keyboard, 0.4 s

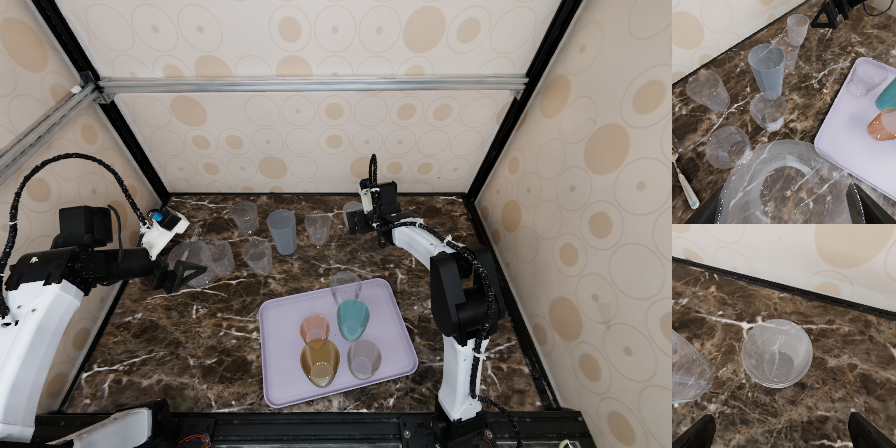R 90 683 603, -24 67 70, 95 0 32, 93. L -312 539 356, 55 64 54, 70 0 -71, 83. Camera 798, 0 77 64, 100 -1 0

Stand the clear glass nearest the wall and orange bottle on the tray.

R> a11 f4 w28 L> d37 r8 s33 q1 x4
